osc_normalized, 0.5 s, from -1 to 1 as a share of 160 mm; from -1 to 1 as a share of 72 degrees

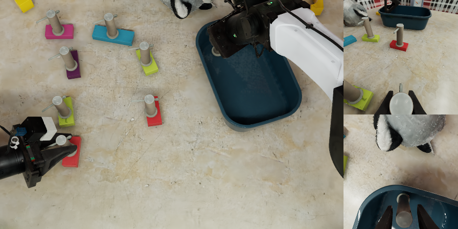R 474 -98 65, 39 27 -88, 58 -82 0, 32. L 243 200 64, 40 -82 -40, -90 -45 2, 20. Camera -2 0 853, 36 0 -93, 0 -100 0

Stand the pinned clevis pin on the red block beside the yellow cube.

[0.001, 0.000, 0.006, 0.000, 0.000, 0.000, 0.27, -0.005, -0.003, -0.008, 0.003, 0.006, -0.001, 1.00]
